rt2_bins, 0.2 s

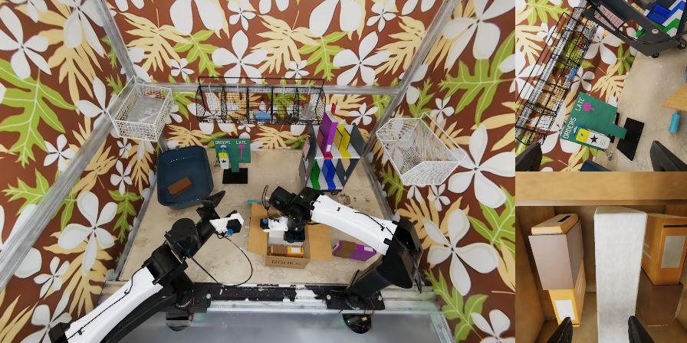R 180 -80 133, 2 2 -100, 100 -7 2, 42. L 224 141 279, 84 -53 -9, -34 -40 -85, 83. Camera -130 44 880, 63 0 -77, 1 -100 1

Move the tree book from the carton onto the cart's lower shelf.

0 121 126 127 131 127 127 140 128 128 128 128 128 128 25
